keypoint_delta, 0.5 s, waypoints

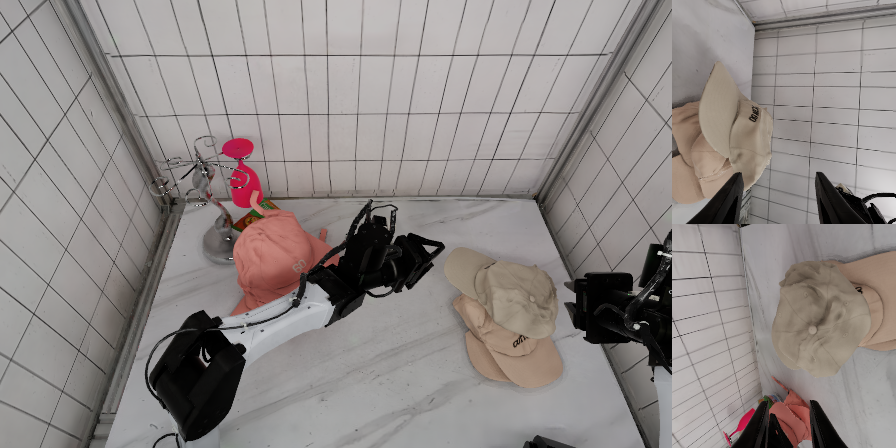R 397 591 332, -4 74 67, 1 67 -74, 29. L 188 639 448, 87 26 43, 26 -96 7, 50. Camera 903, 0 77 64, 100 0 0

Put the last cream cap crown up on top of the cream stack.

R500502497497495504498502498 L496477499499511499494509496
